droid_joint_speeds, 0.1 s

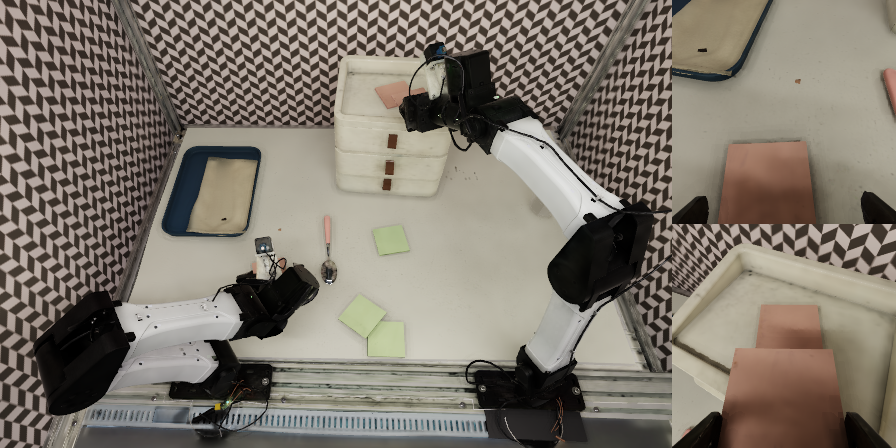R joints 25 102 102 -32 2 2, 481 -91 304, 79 32 -53, 37 -93 -2, 75. L joints -54 58 16 -16 -49 -51, 221 218 59, 81 16 -57, 21 -98 2, 93. Camera -198 47 859, 57 4 -82, 3 -100 -2

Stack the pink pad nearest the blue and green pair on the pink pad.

[-0.02, 0.11, 0.12, -0.01, -0.02, -0.01, 0.64, 0.03, 0.03, -0.11, 0.19, 0.01, 0.08, 0.00]
